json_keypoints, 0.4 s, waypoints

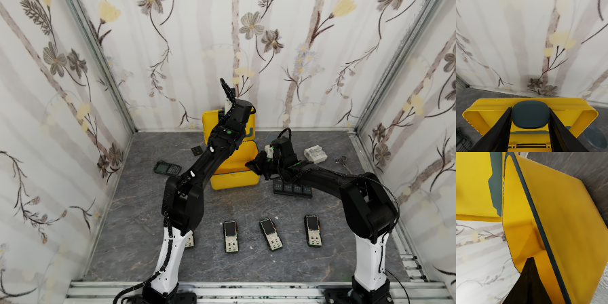R 462 11 127, 46 71 -53, -28 -45 -85, 0. L 610 82 275, 93 12 -34, 12 -99 -2, 50. Camera -100 94 904, 63 0 -78, -2 -100 -2
{"right": {"points": [407.3, -74.9, 190.6, 465.1, 15.1, 135.4, 459.6, 6.0, 118.4]}, "left": {"points": [498.3, 67.7, 316.2, 614.5, 47.4, 274.5, 605.9, 117.2, 275.8]}}

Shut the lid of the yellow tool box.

{"right": {"points": [405.7, -76.5, 186.1, 462.0, 12.3, 127.4, 455.8, 3.0, 110.9]}, "left": {"points": [465.7, 66.1, 323.6, 582.2, 46.6, 283.6, 574.0, 113.8, 284.2]}}
